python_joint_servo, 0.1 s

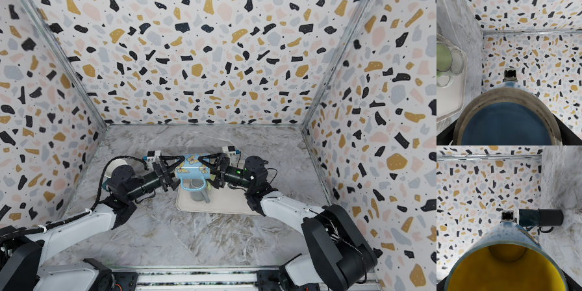R joints 26 86 39 47 -44 91, 313 -16 234, 34 94 -2, -1 -2 -100, 84. L joints -26 78 32 45 33 -90, 313 53 233, 53 -85 -1, 2 0 100, 84. Camera -59 -55 792, 64 -2 -77, -1 -100 2
right.servo_j([0.462, 1.506, 0.678, 0.813, -0.765, 1.584])
right.gripper.move(0.084)
left.servo_j([-0.452, 1.363, 0.550, 0.784, 0.569, -1.567])
left.gripper.move(0.084)

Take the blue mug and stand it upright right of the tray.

right.servo_j([0.458, 1.504, 0.676, 0.811, -0.768, 1.583])
right.gripper.move(0.044)
left.servo_j([-0.456, 1.364, 0.551, 0.777, 0.565, -1.558])
left.gripper.move(0.095)
